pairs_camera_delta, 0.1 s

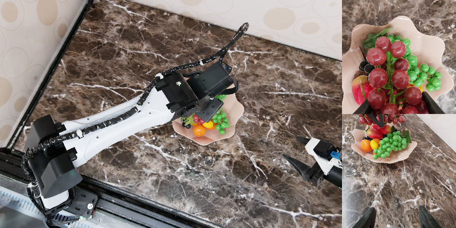R 336 95 595, -58 -44 68, 65 -75 8, 58. L 104 -34 648, 36 0 93, 73 63 -28, 55. Camera 748, 0 -28 -96

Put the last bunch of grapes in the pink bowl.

R: position x=+0 y=+0 z=+0 rotation rx=+0.0 ry=-0.1 rz=+0.0 grip=-1 | L: position x=+11 y=-2 z=+15 rotation rx=-0.1 ry=+2.3 rz=+0.8 grip=-3
